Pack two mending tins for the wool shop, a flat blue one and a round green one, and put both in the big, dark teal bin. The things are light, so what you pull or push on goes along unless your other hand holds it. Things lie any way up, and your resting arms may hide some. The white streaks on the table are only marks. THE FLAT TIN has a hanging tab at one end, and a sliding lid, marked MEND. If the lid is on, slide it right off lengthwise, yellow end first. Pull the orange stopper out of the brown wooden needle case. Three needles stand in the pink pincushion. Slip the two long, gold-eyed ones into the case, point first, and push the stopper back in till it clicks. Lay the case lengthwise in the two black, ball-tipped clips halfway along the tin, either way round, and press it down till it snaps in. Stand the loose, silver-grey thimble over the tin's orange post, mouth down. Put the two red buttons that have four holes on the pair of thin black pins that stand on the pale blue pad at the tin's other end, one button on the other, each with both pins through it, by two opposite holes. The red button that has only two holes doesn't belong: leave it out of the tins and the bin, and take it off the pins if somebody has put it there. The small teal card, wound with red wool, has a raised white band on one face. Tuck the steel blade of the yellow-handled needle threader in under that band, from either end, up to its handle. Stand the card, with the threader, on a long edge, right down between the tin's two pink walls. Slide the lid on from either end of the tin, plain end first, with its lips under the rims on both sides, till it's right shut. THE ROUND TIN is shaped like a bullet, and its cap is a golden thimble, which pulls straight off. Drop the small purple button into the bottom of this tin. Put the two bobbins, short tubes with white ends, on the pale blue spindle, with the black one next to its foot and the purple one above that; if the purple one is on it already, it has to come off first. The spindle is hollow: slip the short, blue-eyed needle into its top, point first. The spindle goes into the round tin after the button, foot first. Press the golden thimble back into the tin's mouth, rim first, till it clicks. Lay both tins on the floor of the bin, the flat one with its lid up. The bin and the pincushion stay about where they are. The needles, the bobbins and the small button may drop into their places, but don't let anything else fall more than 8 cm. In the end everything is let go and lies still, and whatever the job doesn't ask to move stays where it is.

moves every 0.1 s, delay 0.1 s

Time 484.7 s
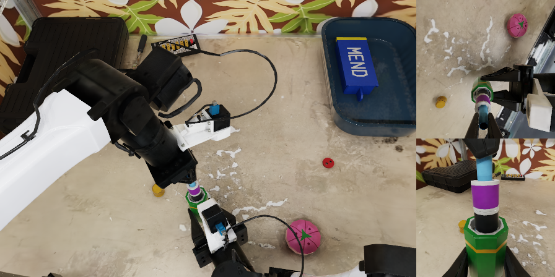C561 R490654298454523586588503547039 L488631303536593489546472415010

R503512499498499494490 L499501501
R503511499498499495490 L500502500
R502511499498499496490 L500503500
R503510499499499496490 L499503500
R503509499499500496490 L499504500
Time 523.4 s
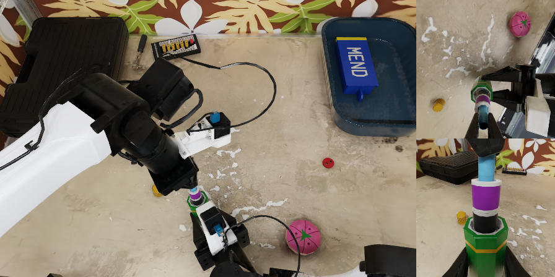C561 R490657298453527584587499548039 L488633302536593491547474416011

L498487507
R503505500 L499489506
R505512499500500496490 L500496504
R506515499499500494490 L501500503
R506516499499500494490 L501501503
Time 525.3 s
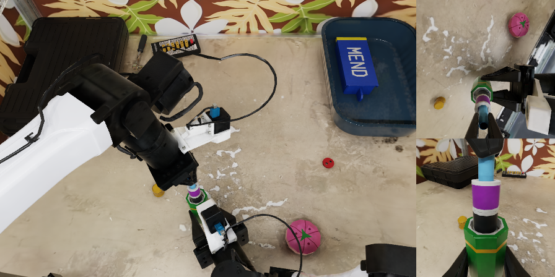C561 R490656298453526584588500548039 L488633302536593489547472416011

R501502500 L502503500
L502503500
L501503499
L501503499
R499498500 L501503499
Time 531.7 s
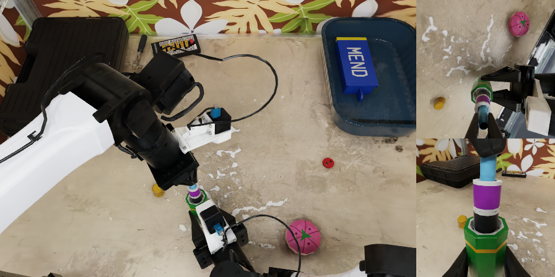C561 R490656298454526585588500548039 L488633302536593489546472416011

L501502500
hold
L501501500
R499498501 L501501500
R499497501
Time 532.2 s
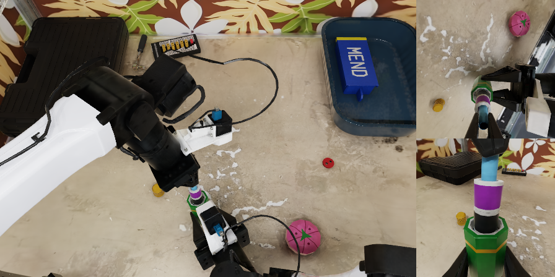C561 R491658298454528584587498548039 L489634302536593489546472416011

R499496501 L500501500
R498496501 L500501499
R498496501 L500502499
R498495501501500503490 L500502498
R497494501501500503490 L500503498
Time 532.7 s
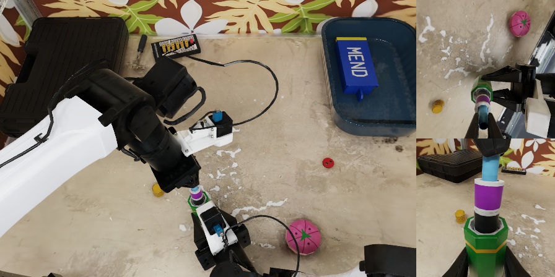C561 R491658298454529584587497548039 L489635302536592488546472416010

R497494501501500503490 L499502498
R496493501501501504490 L499501499
R496493501501501504490 L499501499
R497493502501501504490 L499502498
R497493502501500504490 L499501498
R496493501501500504490 L499502498
R497494501501500503490 L499502498
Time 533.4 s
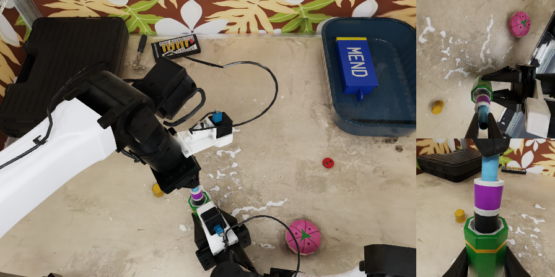C561 R491658298454528584587497548039 L489635302537592489546472415011

R497494501 L499502498
R497495501 L499503498
R497495501 L499503498
R497495501 L499503498
R498496501 L499503498
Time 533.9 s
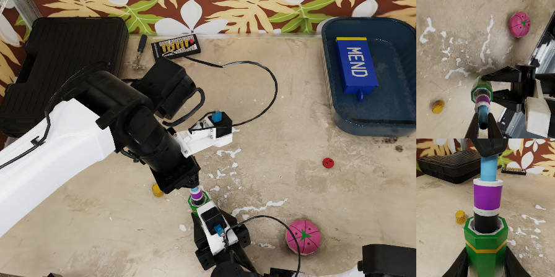C561 R491658298454528584588498548039 L489635302537592490546472415011

R498496500 L499503498
R498496500 L499504498
R498496500 L499504498
R498496501 L499504498
R498496500 L499504498
R498496500 L499504498
R498496500 L499504498
R498496501 L499504498
R498496500 L497496501
R498496500 L496489504
R498496500 L496485506
L497486506
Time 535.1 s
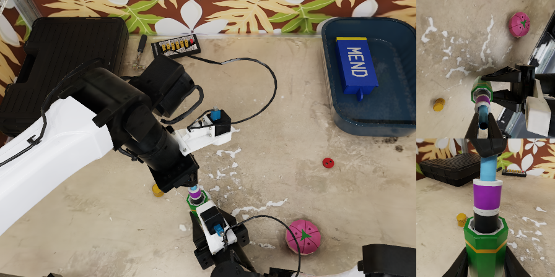C561 R490655298453524585588501548039 L488632303536593490547472416011

R503507499498500497490 L498492504
R504511498498499495490 L499496503
R505512498498499494490 L500498503
R505512498498499494490 L500498504
R505512498498499494490 L501500503
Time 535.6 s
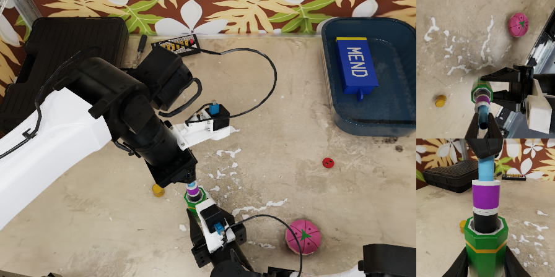C561 R489654298453523585588502548039 L488631303536593489547472416011

R505512498498499495490 L502501502
R504511498498500495490 L502502501
R504511498499500496490 L502503501
R504510499499500496490 L502503500
R505509500499500497490 L502503500
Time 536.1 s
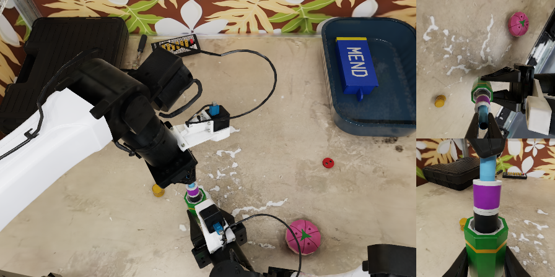C561 R489655298453525585587501548039 L488632303535593488547472416011

R504508500 L502504500
R504507499 L502504500
R503505500 L502503500
R502503500 L502502500
R501502501 L501502500
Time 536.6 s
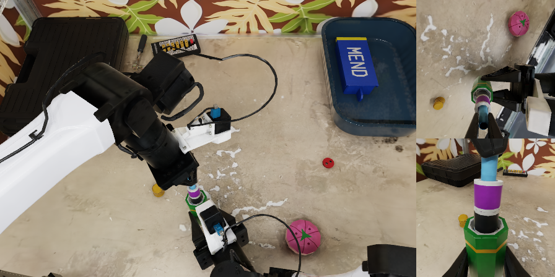C561 R490656298453527584587500549039 L488633302536593488546471416011

L501502500
L501503499
L500503499
L500503499
R499497500 L500502499
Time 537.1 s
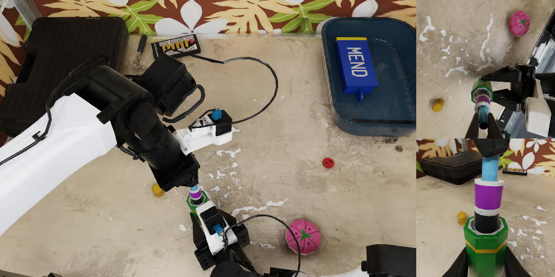C561 R491658297453528584587498549039 L489634302536593488546471416010

R499496501 L500502499
R499496501 L500502498
R498495501 L500503498
R498495500 L500504498
R498494500 L500503498
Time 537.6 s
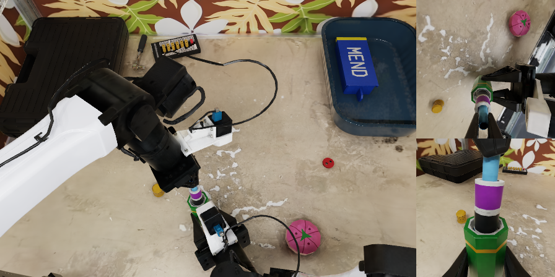C561 R491658297454529584587498549039 L489635302536592488546471416010

R498494501 L500502498
R498493501501501503490 L500502498
R498494501 L500502498
R498494501 L500502498
R498494502 L500502498
R498494501 L500502498
R498494501 L500502498
R498494501 L500502498
R498494501 L500503498
R498495501 L500503498
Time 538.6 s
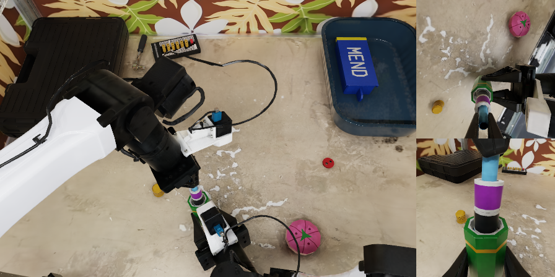C561 R491658298454528584587498548039 L489635302537592489546472416010

R498495501 L499503498
R498496501 L499503498
R498496501 L499504498
R498496500 L499504498
R497496500 L499504498
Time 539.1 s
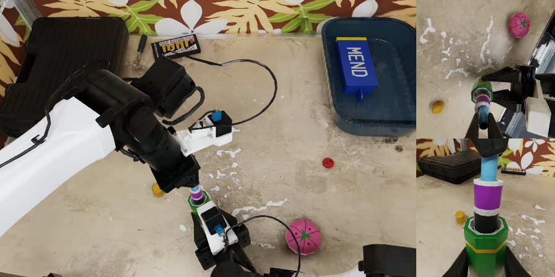C561 R491658298455528585588498548039 L489634302537592490545472415011

R498497500 L499504498
R498496501 L499504498
R498497501 L499504498
R498497500 L499504498
R497497500 L499504498
R498497500 L499504498
R498497501 L499504498
R498497500 L499504498
R498497500 L496501498500499500490
R498497500 L492497500501498499490
R498498500 L491494500501497498490
L491492500501498497490
R502504499 L493494500
R503507498499499496490 L495496500
R504508498499499496490 L496498500
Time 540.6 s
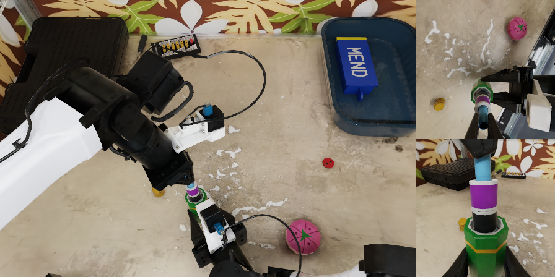C561 R490655298454524585588502547039 L487632303541591491547471416011

R504508498499499496490 L497498500
R504508499499499496490 L497498501
R504508498499499496490 L497499501
R504508498499499496490 L498500500
R503508498499499496490 L499500499
R504508499499499496490 L499501498
R504507499499499496490 L499502498
R504507499500500496490 L499502498
R504505499500500497490 L499501498
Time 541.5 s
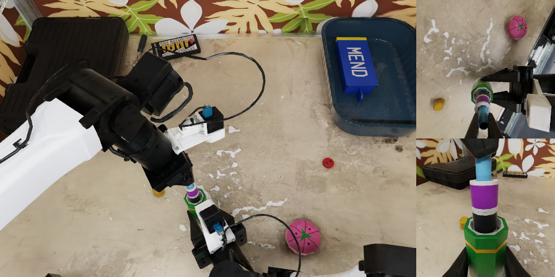C561 R489656298453526584587501549039 L487633302540591490546471416011

R504504500
R504503501
R503503500 L499498499
R502503500 L499498499
R502503500 L499498500
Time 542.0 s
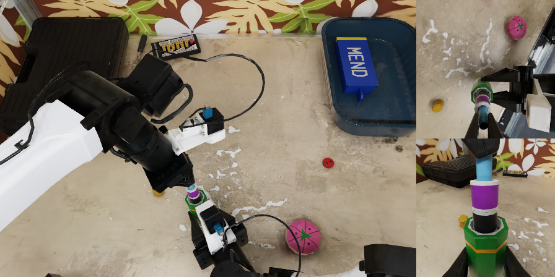C561 R490656298453526584587501549039 L487633302541591491546471416011

R502503501
R502503500
R502503500
R502503500
R502503501
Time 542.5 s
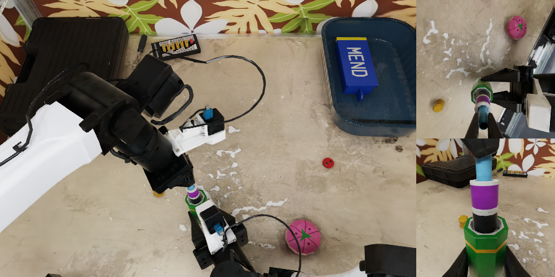C561 R490656298453526584587501549039 L487633302541591491546471416011

R502503501
R502503500
R502503500
R502503500 L499499500499499501490
R502503501 L499500500498498503490
R502503500 L498500501497498502490
R502503500 L497501502496499502490
R502503500 L496502502494499501490
R502504500 L497503502493500500490
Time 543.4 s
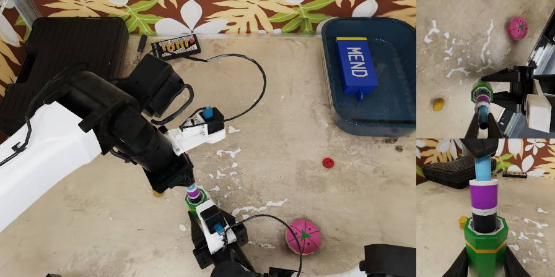C561 R490656298453525584587501548039 L487632302540591491547471417010

R502504500 L497504502492500499490
R502504500 L497505502492501499490
R501504500 L497505501492501499490
R501503500 L497505501492502500490
R500502500 L496505501493502500490
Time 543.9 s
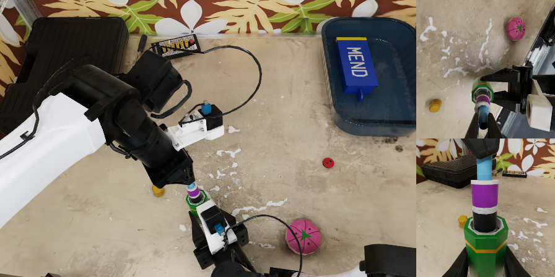C561 R490656298453526584587501548039 L487633303542590486548465419011

L496505501494502500490
L496505500495501500490
L496505500496501501490
L497505499496501501490
L497506499496501501490
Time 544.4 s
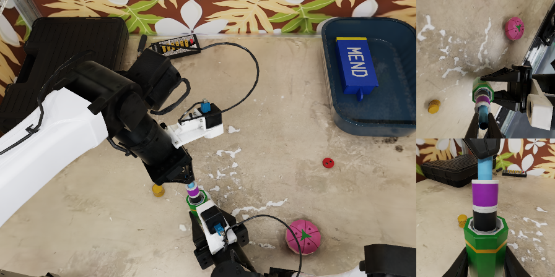C561 R490657298453526584587500548039 L487634304542589484547463420011

L497506500496501501490
L497507500496501501490
L496507500496501501490
L496507500496501501490
L496507500496501501490
L496507500496501501490
L496507500496501501490
L496507500496501501490
L496506500497501501490
R499498500 L496504499
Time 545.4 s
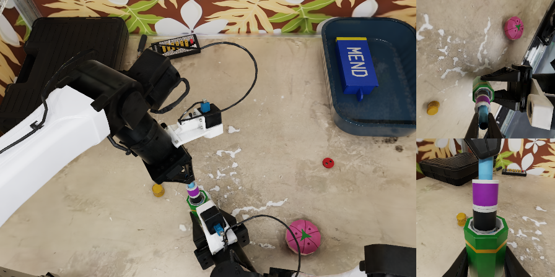C561 R491657298454527584587498548039 L487635304543588481546461420010

R499497500 L497502499
R498497500 L497502498
R499497500 L497502498
R499497501 L498502499
R499497501 L498502500
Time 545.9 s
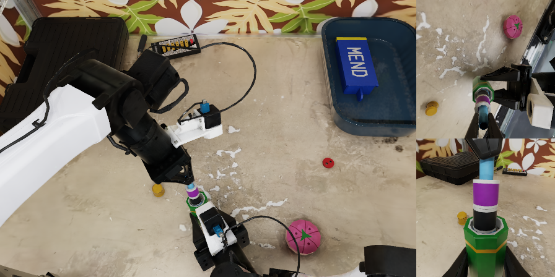C561 R490657297453527584587498549039 L487635304543588480545460420011

R499497501 L498502500
R499497501 L498502500
R499497501 L498501500
R499497501 L498501500
R499497501
R499497501
R499497501 L500501499
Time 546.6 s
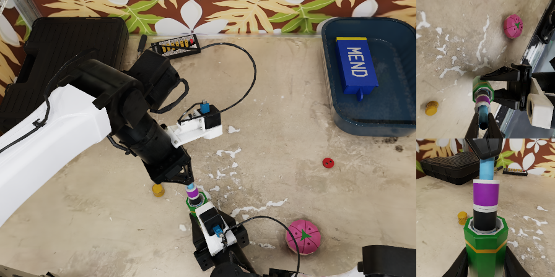C561 R490658297453527584587498549039 L487635304543588480546460421010

R500497501 L501502499
R500497501 L501502499
R500497501 L502502499
R500497501 L502503499
R500497501 L502503500
R500497501 L502503500
R500497501 L502503501
R500497501 L502504501
R500497501 L502504501
R500497501 L502504501
R500497501 L503504501
R500497501 L502504501
R499497500 L502504501
R499497500 L502504500
